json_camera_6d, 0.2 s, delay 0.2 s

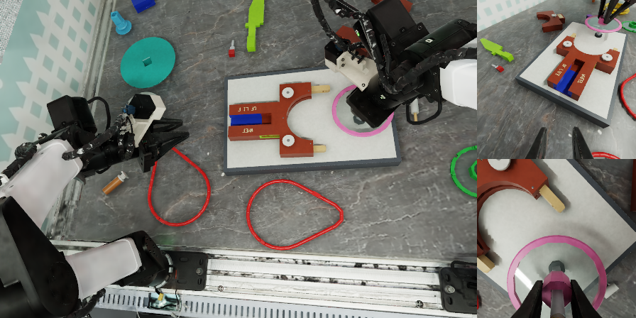R 226 -99 653, -3 9 100, 71 -70 9, 28. L -115 -56 692, 86 -30 43, 46 81 -36, 22. Camera 712, -20 -31 -93
{"right": {"position": [0.226, -0.099, 0.653], "rotation": [-0.703, -0.710, 0.039, 0.710, -0.699, 0.086], "gripper": 0.028}, "left": {"position": [-0.115, -0.056, 0.692], "rotation": [0.240, -0.502, -0.831, 0.459, 0.813, -0.359], "gripper": 0.022}}

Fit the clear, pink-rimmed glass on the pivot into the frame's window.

{"right": {"position": [0.228, -0.093, 0.666], "rotation": [-0.703, -0.710, 0.043, 0.711, -0.698, 0.089], "gripper": 0.000}, "left": {"position": [-0.115, -0.056, 0.692], "rotation": [0.241, -0.502, -0.830, 0.459, 0.813, -0.358], "gripper": 0.022}}
